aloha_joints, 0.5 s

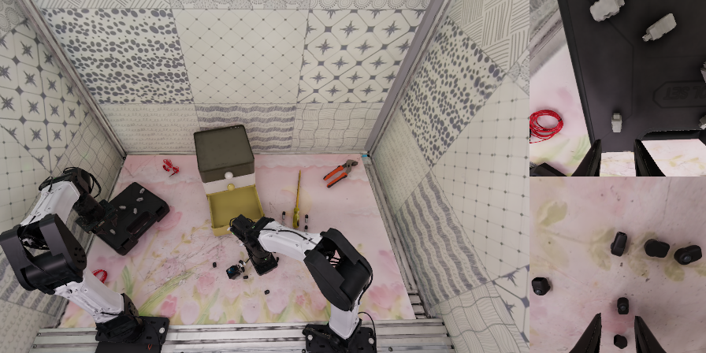R joints 51 105 66 -53 1 -70, 197 -68 35, -2 -2 -100, 86 50 -3, 31. L joints 29 100 78 -67 0 -28, 279 456 104, 0 -1 -100, 84 -55 0, 31. Camera -91 -79 908, 61 2 -79, 4 -100 1
[0.500, 1.753, 1.357, -1.169, -0.008, -0.493, 0.34, 0.884, 1.828, 1.155, -0.918, 0.017, -1.224, 0.33]

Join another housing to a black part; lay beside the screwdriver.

[0.500, 1.753, 1.357, -1.169, -0.008, -0.493, 0.35, 0.885, 1.806, 1.147, -0.899, 0.023, -1.282, 0.34]
